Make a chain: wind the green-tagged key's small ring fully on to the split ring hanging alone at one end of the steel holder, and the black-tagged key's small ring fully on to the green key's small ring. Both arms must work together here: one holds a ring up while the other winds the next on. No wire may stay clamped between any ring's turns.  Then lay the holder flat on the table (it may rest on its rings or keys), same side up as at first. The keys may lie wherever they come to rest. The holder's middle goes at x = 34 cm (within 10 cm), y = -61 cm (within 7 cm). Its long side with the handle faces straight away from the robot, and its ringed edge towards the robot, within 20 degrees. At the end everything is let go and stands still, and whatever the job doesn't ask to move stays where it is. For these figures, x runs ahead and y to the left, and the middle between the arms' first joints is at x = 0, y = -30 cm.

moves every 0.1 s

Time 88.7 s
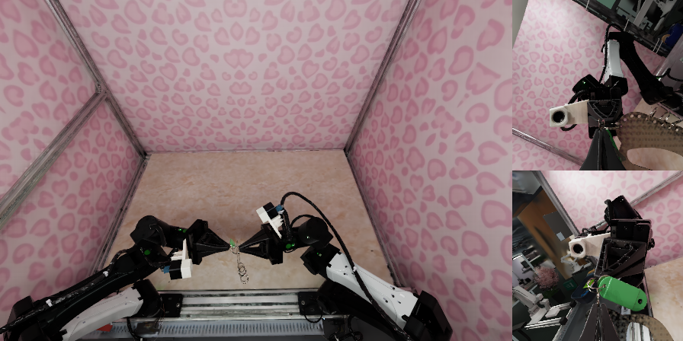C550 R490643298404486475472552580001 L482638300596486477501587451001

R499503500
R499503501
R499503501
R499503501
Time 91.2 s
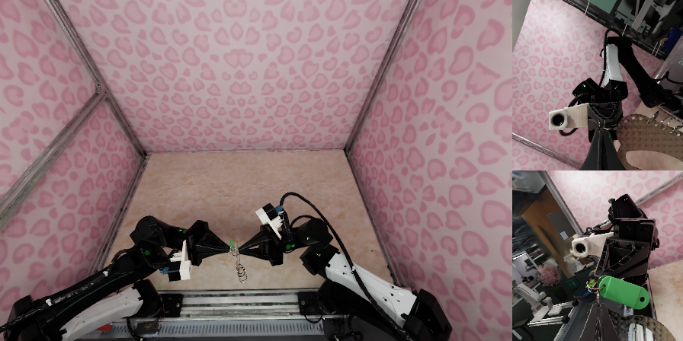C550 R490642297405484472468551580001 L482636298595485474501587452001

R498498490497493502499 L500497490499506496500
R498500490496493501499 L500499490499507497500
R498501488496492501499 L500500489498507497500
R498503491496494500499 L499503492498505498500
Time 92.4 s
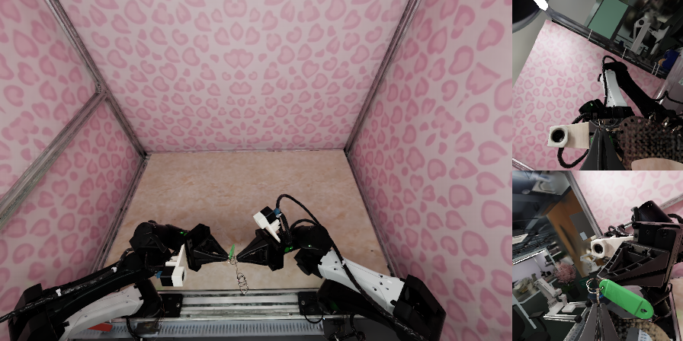C550 R489638290411476461454547575001 L482632292589477462502588452001

R499508498496497496499 L500509501
R499508498496497496499 L500509501497500502500
R499508498496497496499 L501508501498500502500
R499507498497498497499 L501507502498500502500
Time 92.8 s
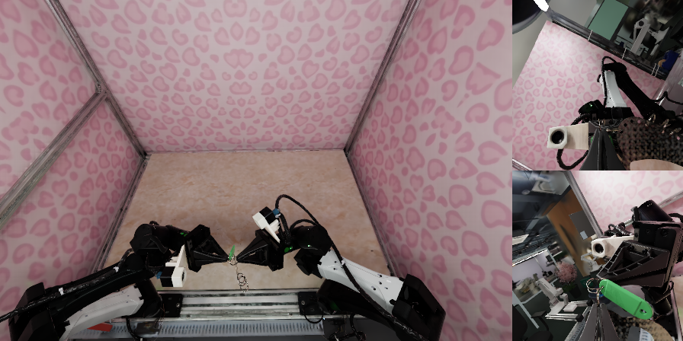C550 R489639290411476460454548574001 L482633292589476461503588452001

R499505498497498497499 L501505502
R499504498498498498499 L501504502
R499503499 L501503502
R499503499 L501503502
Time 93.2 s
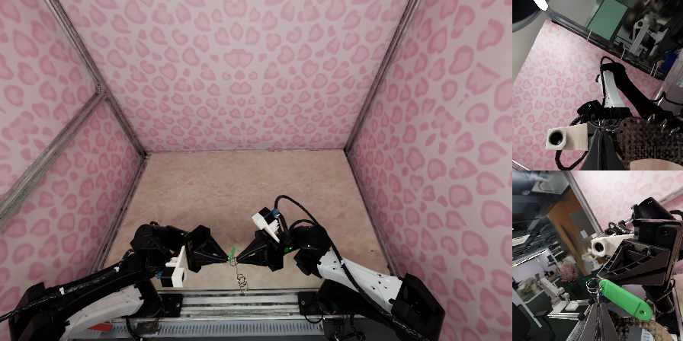C550 R489640290412477459453550573001 L482634291589477461502587451001

R500502499 L501502502
L501502502
L501501502
L501501502
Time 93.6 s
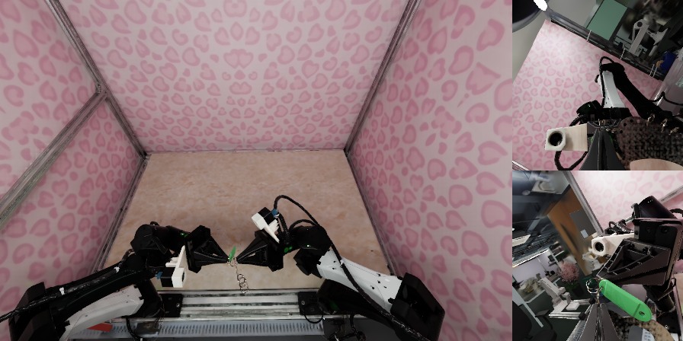C550 R489640290412477459453551572001 L482634291589477461501587451001

L501501502
L501501503
R500500498 L500502504
L500501504
L500501503
R501499498 L501500503
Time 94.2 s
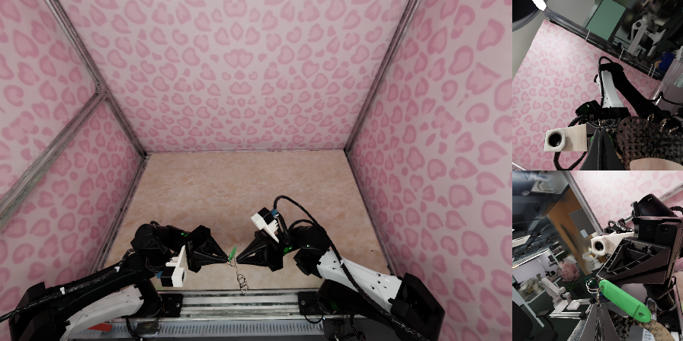C550 R489640290412477459454552572001 L482634292589478460500587451001

R501499498 L501500503
R501498498 L501500503
R501498499 L500500503
R501498499 L500499503
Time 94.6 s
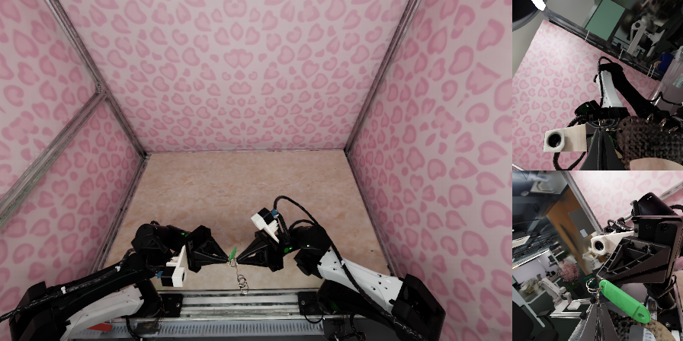C550 R489641290411478459454552572001 L482635291589478460500587451001

R501498500 L500499503
R500498500 L500499502
R501498500 L500499502
R501498499 L500499502
R501498499 L500499502
R500498499 L500499502
R501498499 L500499502
R501498500
R501498499
hold
R501498499
hold
hold
R501498498 L500500501
R501499498
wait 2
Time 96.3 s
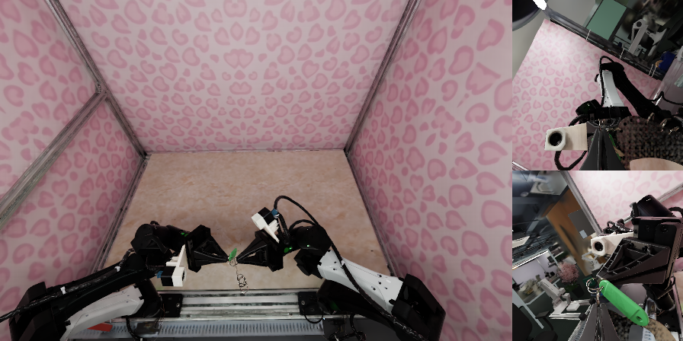C550 R489640290411477460454552572001 L482634292589477461501587451001

hold
hold
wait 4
L500501500500500500514
L500501500500500500507
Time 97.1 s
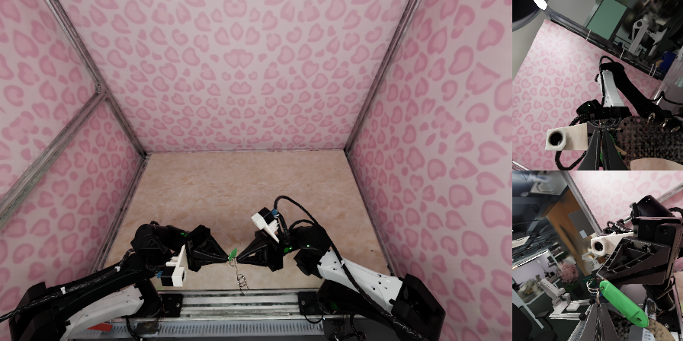C550 R489641290411477460454552572001 L482634292589477461501587451007

hold
L501502501
R501498498
R501498498
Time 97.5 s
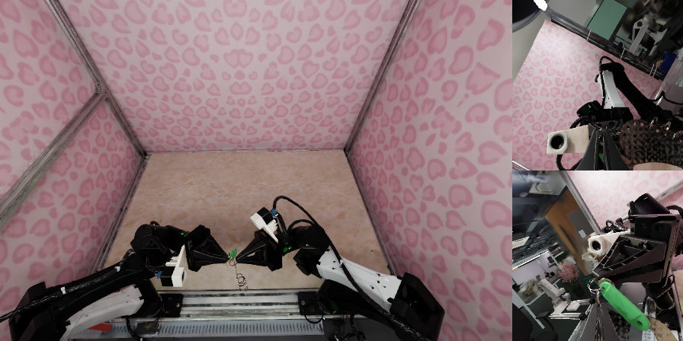C550 R488641291411478460455553572001 L482634292589477461501587451005

R501498499
R501498499
R501498499
R501498499
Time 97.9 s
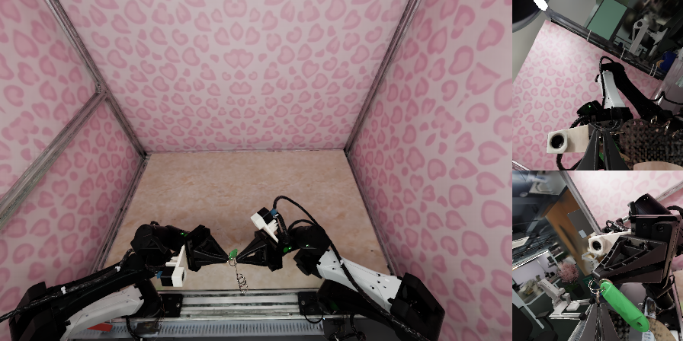C550 R489641290411478460455553572001 L482634292589477461501587451005

hold
hold
hold
hold
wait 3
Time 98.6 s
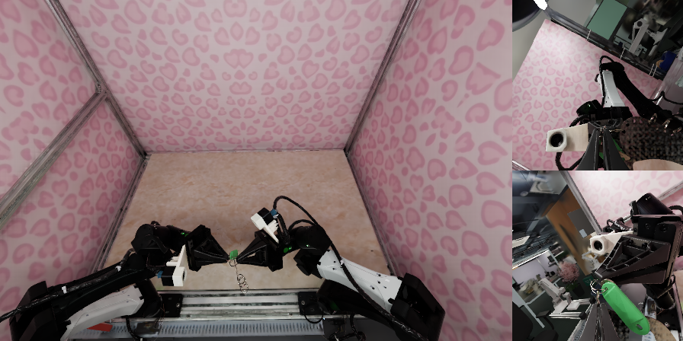C550 R489641290411478460454552572001 L482635292589477461501587451005

hold
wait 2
R501499505501504498499 L501501504499496503500
R502500509501507496499 L502502509499492505500
R501502515501511495499 L502503515500488507500
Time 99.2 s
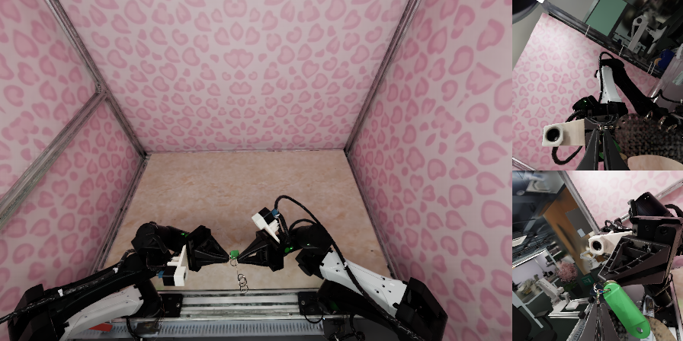C550 R490641291410480462457552573001 L482636293591480464499586449005

R499506520501513493499 L502504521501486507500
R497511525499515492499 L502506526501485507500
R496514528499516491499 L502509528501485508500
R496514528499516491499 L502508526502485508500
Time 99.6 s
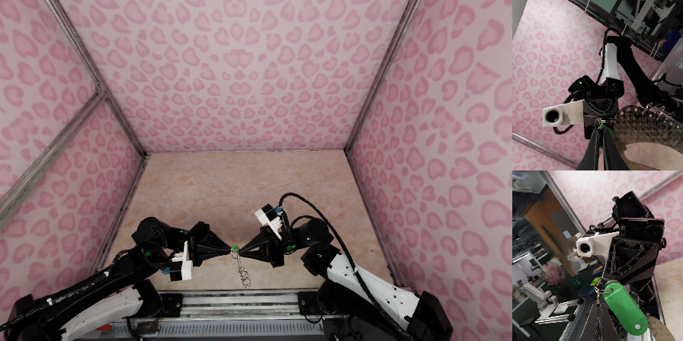C550 R490643296405487472469555578001 L483639299596487477499585448005

R497512527500516491499 L500506525503486507500
R498508520500512494499 L499502517504490504500
R498508519501512495499 L499501516504490504500
R499507518501511495499 L499499513504491503500
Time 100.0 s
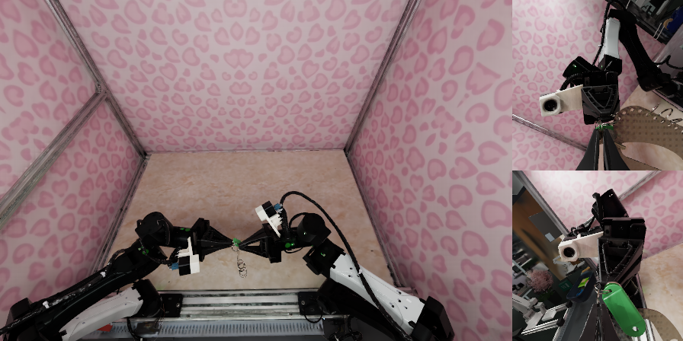C550 R489646301402494483482558580001 L483643305599494487498585447005

R499504518502511496499 L498496514504491503500
R500500514502509497499 L498494509505494501500
R500500512504508498499 L498492508506495501500
R500500511505507498499 L498492507508496500500
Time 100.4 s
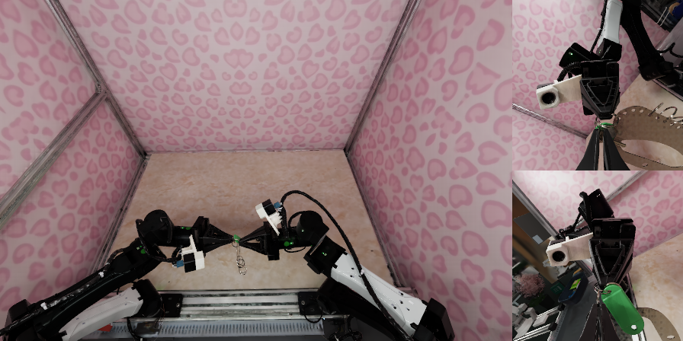C550 R489648304401498489490558581001 L483645308600499494498584446005

R500500512506507498499 L498491508509495500500
R501500513507508498499 L498491508510495500500
R501500513507508498499 L498491508510495501500
R501499510506506499499 L498490505508497500500
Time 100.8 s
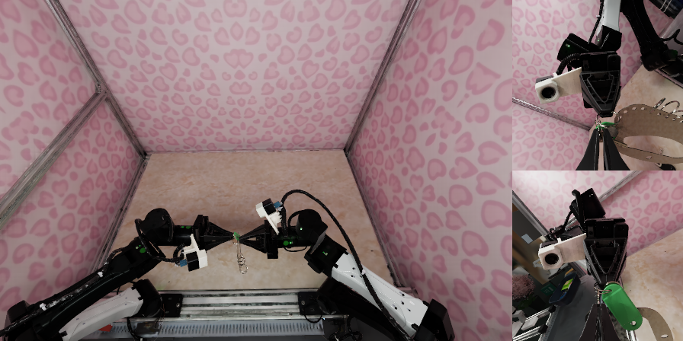C550 R489649307400501494496556583001 L483646311600502500498586450005

R501497507505505500499 L498488502507499499500
R501496505504503501499 L499488500506500498500
R501495504503503501499 L499486499506501497500
R500494504503502502499 L499486498506501497500
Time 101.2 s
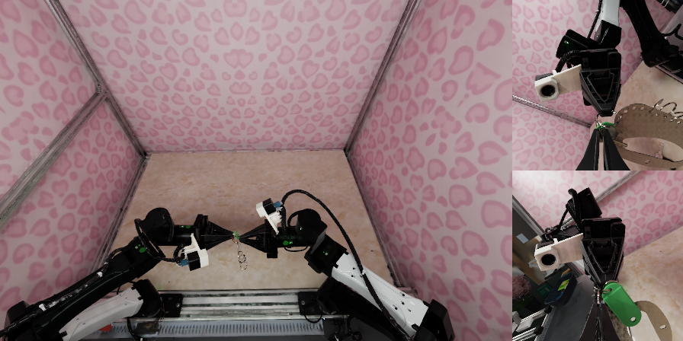C550 R489650308400502496498555584001 L483646312600503501498587450005

R500494504503502502499 L499486498506501497500
R500494503503502502499 L499487498505501497500
R500495502503501501499 L499490498504501498500
R500496501 L499493498503501498500
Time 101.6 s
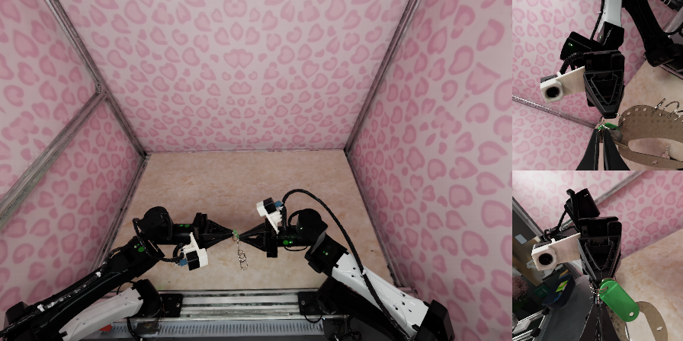C550 R489649308400501497499553585001 L482644312600501502499589453005

R500498501 L499495498
L499497498
L500498498
L500498498
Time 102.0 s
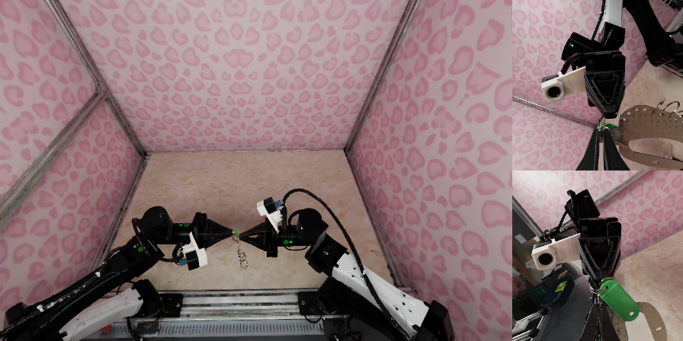C550 R489648308400501498499552585001 L482643312600501502500589454005

L500499498
L500499498
hold
hold
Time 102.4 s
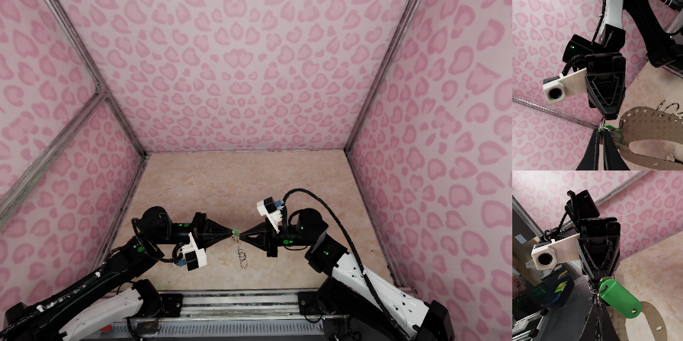C550 R489648309400501498499552586001 L482643312600500501500589455005

hold
hold
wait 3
R500504508505505498499 L500505508505495503500
R500507516511509496499 L499508516511490505500
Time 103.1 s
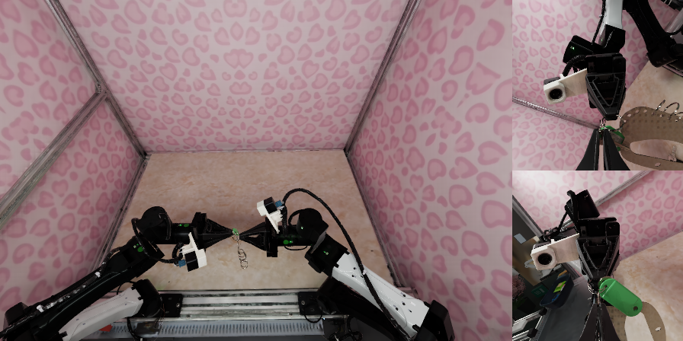C550 R489648309400501499500550587001 L482643312600500502501591458005

R500511523516514495499 L499511523516486506500
R500512528519516494499 L499513528518483507500
R500513529521518495499 L500514530519481507505
R499515530521519495499 L500517531519480507505
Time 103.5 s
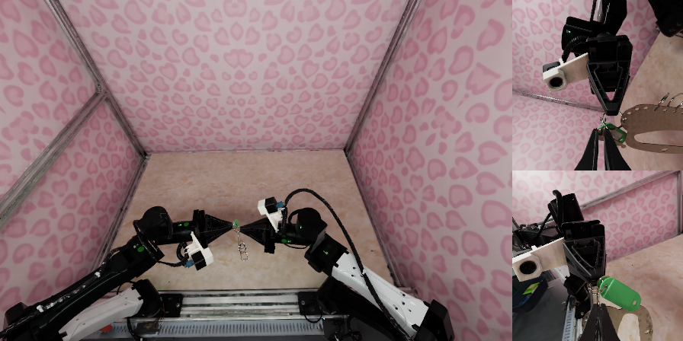C550 R490650316401503514514532594001 L482644318599502516502597476008

R499517529521519496499 L500520532519480507500
R499518528521519496499 L500523532520480506500
R499516526519518498499 L500522533517479505500
R499511525517518499499 L499519533515479504500
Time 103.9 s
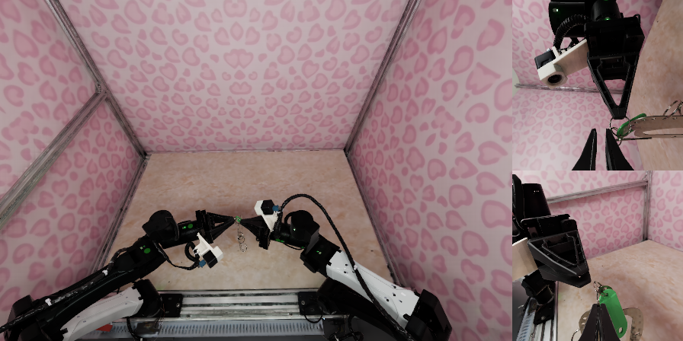C550 R489658326406507532533516593001 L482649325595502531500600493009

R500505523513517501499 L499515532510479502500
R500500520510515503499 L497513530506480502500
R500499516507513503499 L497511526503483501500
R500499512505511503499 L497510523501485501500
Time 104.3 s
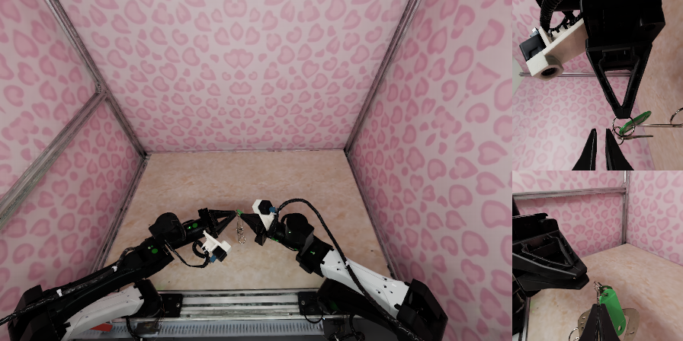C550 R489660333411506546546508588001 L482651331589500545500600500009

R500499509504509503499 L497511519500487501500
R501500507503508503499 L498513517500488502500
R500501506502507503499 L497514516500489502500
R500502506502506503499 L498514515499489502500
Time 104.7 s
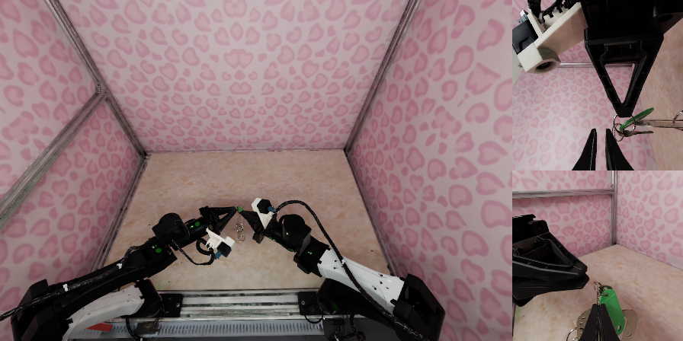C550 R489661336416505553554507584001 L482652335585499552500600501009

R500500503502504503499 L497513512499491502500
R499499500502508503499 L498511509499488502500
R499497496503511503499 L498510507499485501500
R499497496502509503499 L498511506499486502500
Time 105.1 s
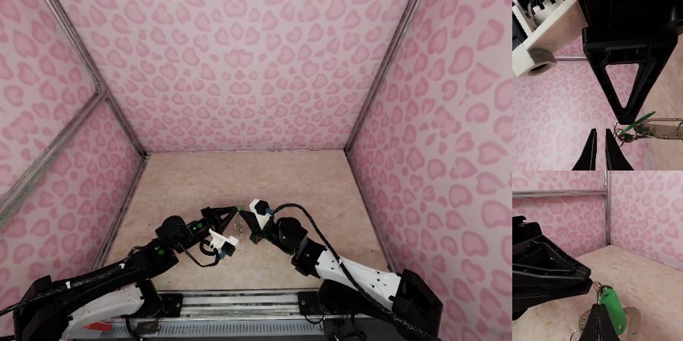C550 R488661336419505559559506581001 L483652335582499558500600502009

R503498500502507503499 L495511509499488502500
R505499502502505503499 L493511511499491502500
R502499499502503503499 L495511508499493502500
R501499498501501503499 L497512506498495503500
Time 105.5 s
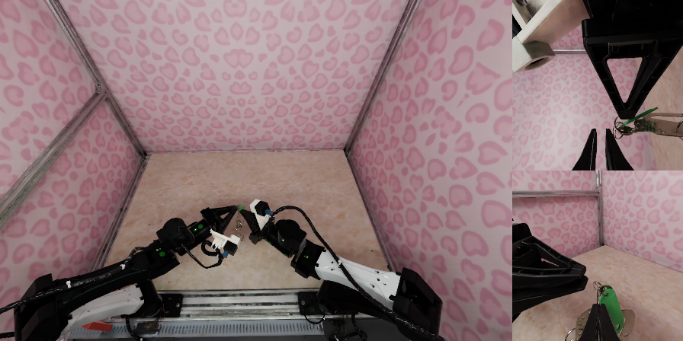C550 R489661337423504563563506577001 L482652336578499562500600502009

R500498496501500503499 L497512505498496503500
R499498497 L498510504499497502500
R499498497 L499508502
R499497498 L500504501
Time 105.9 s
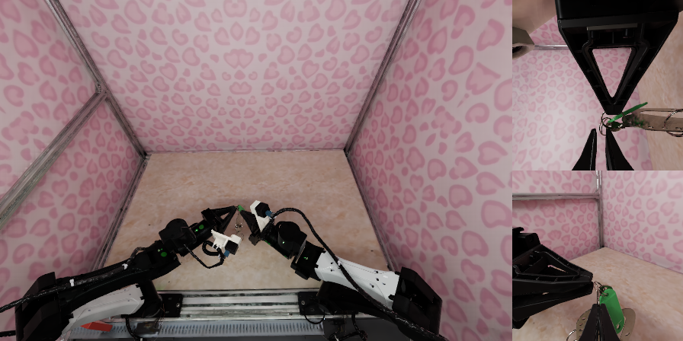C550 R489661336423502563563506577001 L482655337576501565498600500009

hold
L501497499
L501497499
L500498499
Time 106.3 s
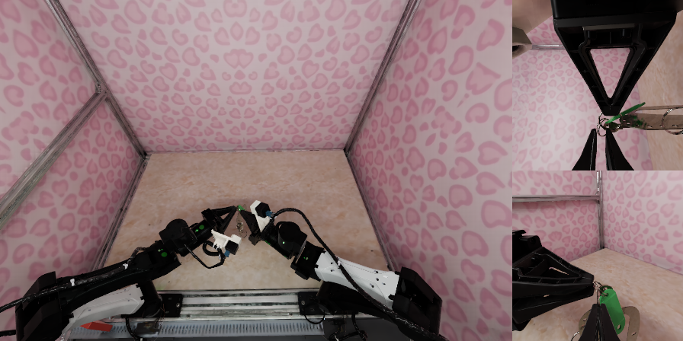C550 R489660336422501563563506577001 L482655337576501565498600501009

hold
hold
hold
hold
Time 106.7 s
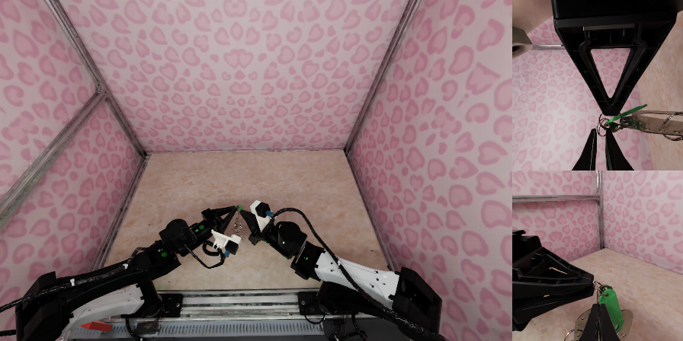C550 R489661336422501563563507577001 L482655337576501565498600501009

hold
hold
hold
hold
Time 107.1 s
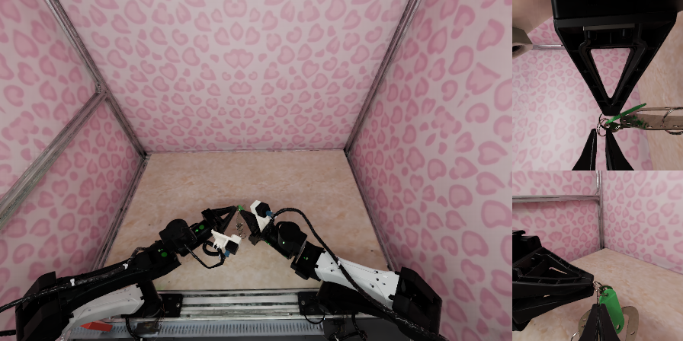C550 R489661336422501563563507577001 L482655337576501565498600501009

hold
hold
hold
hold
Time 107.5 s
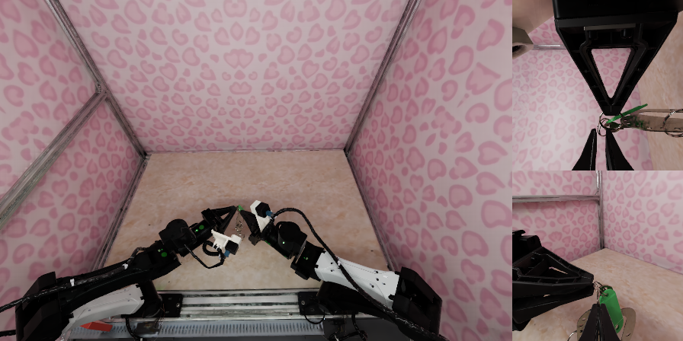C550 R489661336422501563563507577001 L482655337576501565498600501009

hold
hold
hold
hold
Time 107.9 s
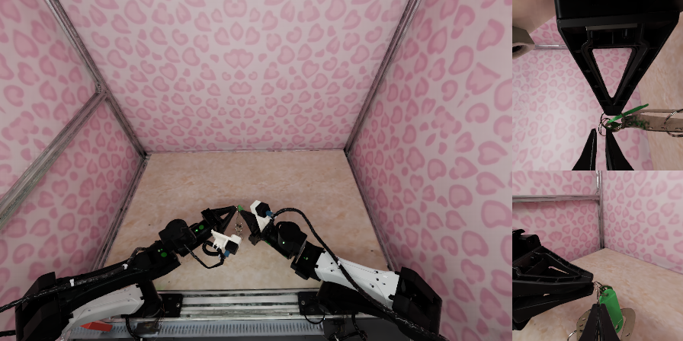C550 R489661336422502563563507577001 L482655337576501565498600501009

hold
hold
hold
hold
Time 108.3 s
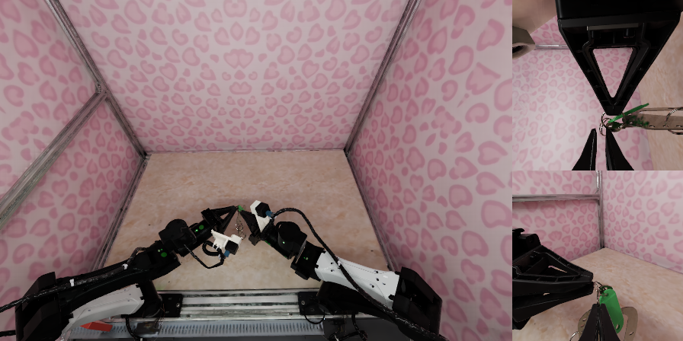C550 R489661336422502563563507577001 L482655337576501565498600501009

hold
hold
hold
hold
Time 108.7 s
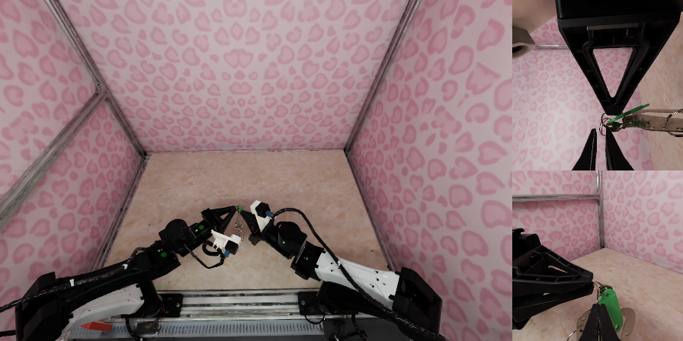C550 R489661336422502563563507577001 L482655337576501565498600501009

hold
hold
hold
hold
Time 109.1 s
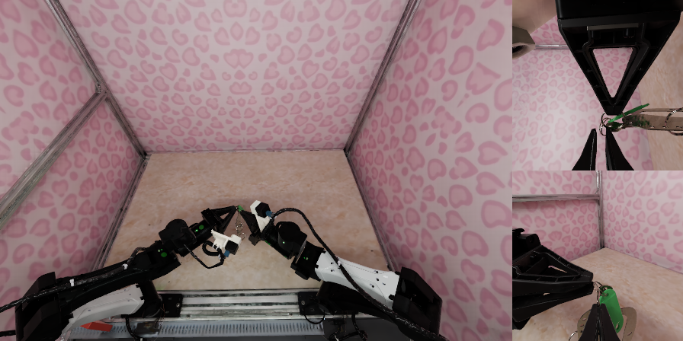C550 R489661336422502563563507577001 L482655337576501565498600501009

hold
hold
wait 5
R501497495500496500499 L499498494493505498500
R501495489500492500499 L497496488488510497500
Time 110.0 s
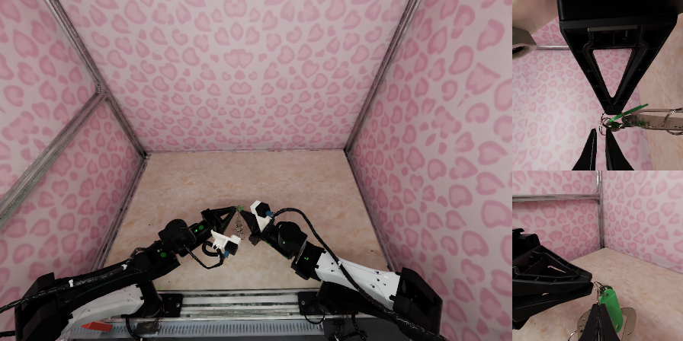C550 R489660335422502562562507578001 L481655336577501564499600499009

R502493485500489500499 L497494482482515494500
R501494483500487499499 L498493481479517493500
R500497484499486498499 L502494479477519492500
R499499483498485498499 L503497478477520492500
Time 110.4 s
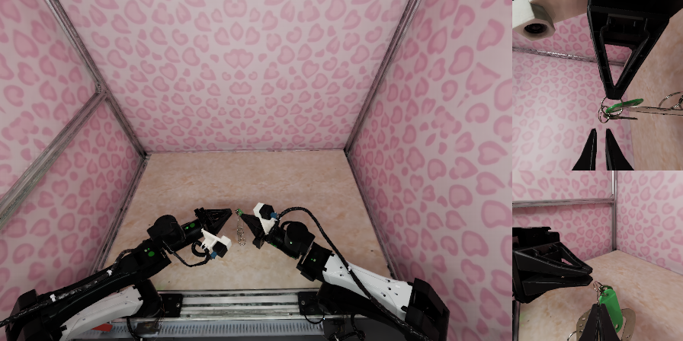C550 R489657331416500554554507584001 L479652333584503554505599486009

R498498482498485498499 L504498477477520491500
R498495482499485499499 L503496477477520491500
R498492482499485499499 L503493477477521489500
R499490482499485499499 L503492477478521488500
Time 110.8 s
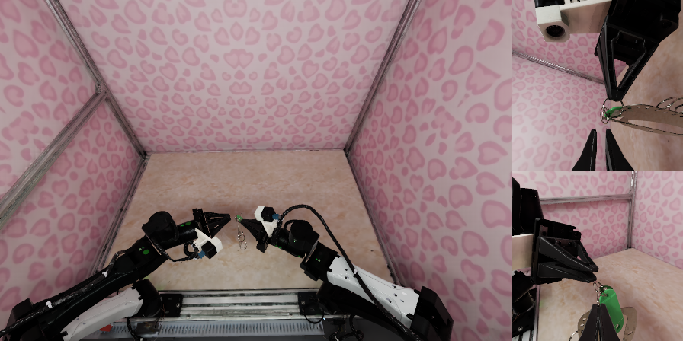C550 R489657325408502540540507591001 L478652328593504537511592462009

R499489482499485500499 L503491476479521487500
R500490481499485500499 L504491475480521486500
R499494487499489499499 L503496481485516491500
R499495488499489499499 L503497484486514491500
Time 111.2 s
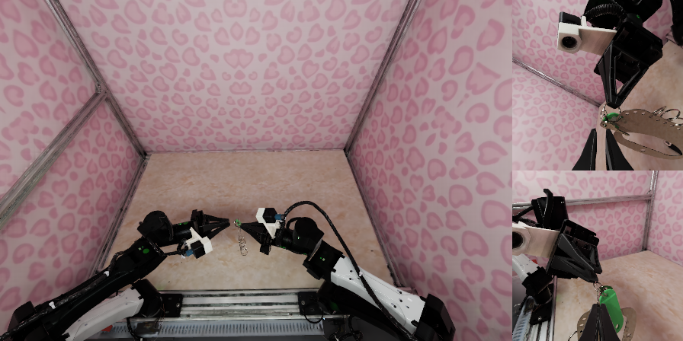C550 R489654320404501528528508596001 L479649322598497521514583447009

R499495489499490499499 L503497487487513492500
R500495490499491499499 L503500488487512492500
R500495493499493499499 L502500492490509494500
R501494493499494500499 L502499492491508494500
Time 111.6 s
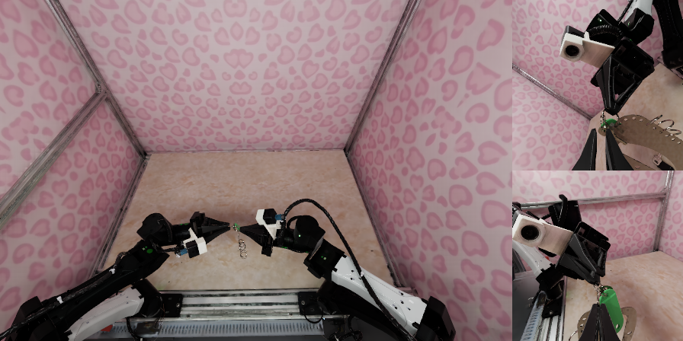C550 R489653317402502520520508598001 L479649319599491511514577438009

R501494494499494500499 L502498493491508493500
R501494493499493500499 L502499492490509493500
R501494494499493499499 L502500493490509493500
R500496496499495499499 L501498495493506495500
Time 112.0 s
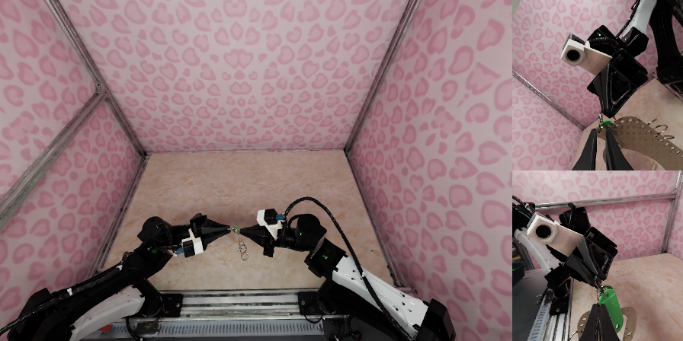C550 R489651315401502514514508599001 L480648317599484504514571431009

R500498498499497499499 L500498497495504497500
L500499499496502499500
L501503501496501500500
L501505502496500501500
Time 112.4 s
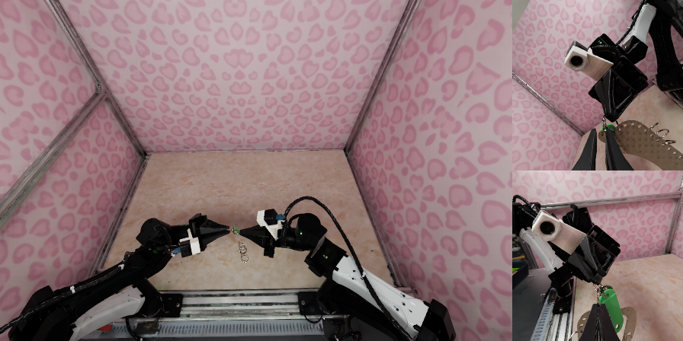C550 R489651314401502512512508599001 L480647316598481502515570431009

R500500502 L501506503496500502500
R500499502 L501507503497500502500
R500499502 L501506503497500502500
L501505502
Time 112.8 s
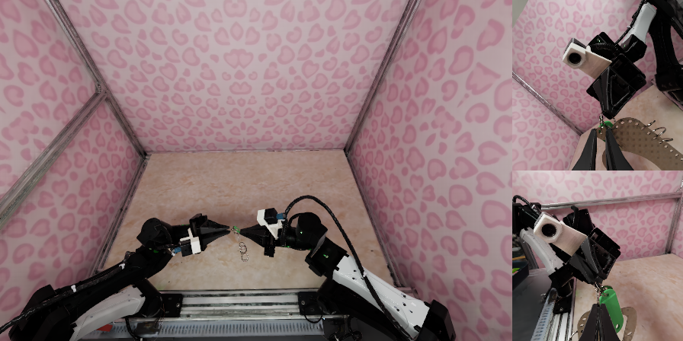C550 R490651314401502512512509599001 L480647316598482502514569429009

L501504501
L501503501
hold
hold
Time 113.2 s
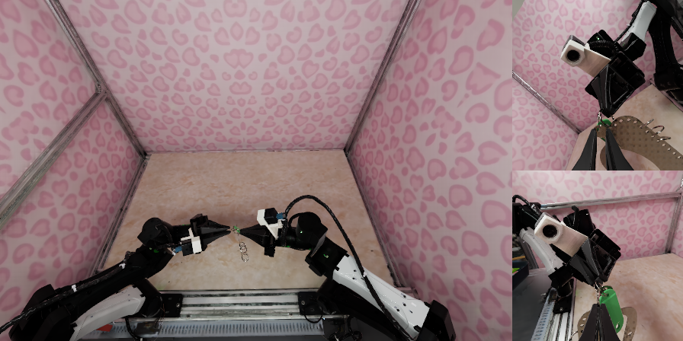C550 R490651314401502512512509599001 L480648316598483502514568428009

hold
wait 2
L501499500
L502498500501499498500
L503498501500498498500
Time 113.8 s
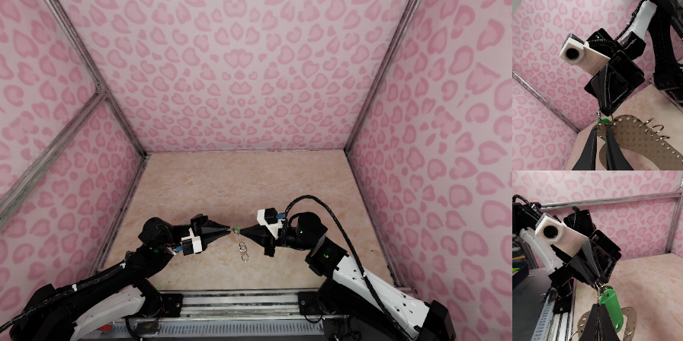C550 R490651314401502512512509599001 L480649317599483503513568428009

L503497502501497497500
L503494501501497496500
L503493501501496496500
L502493501501497496500
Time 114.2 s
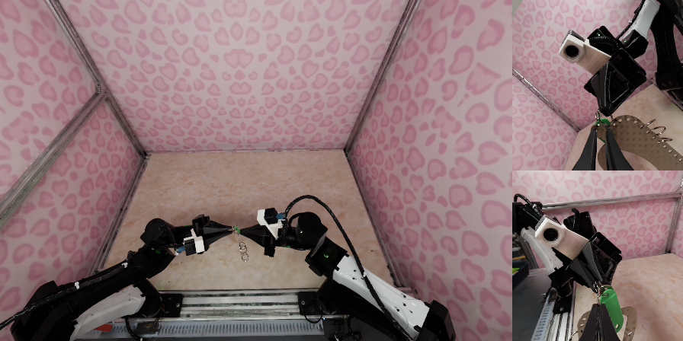C550 R490651314401502512512509599001 L481649317598482504515567427009

L501493501502497497500
L500494500502498497500
L500494500502499497500
L500494500502499498500
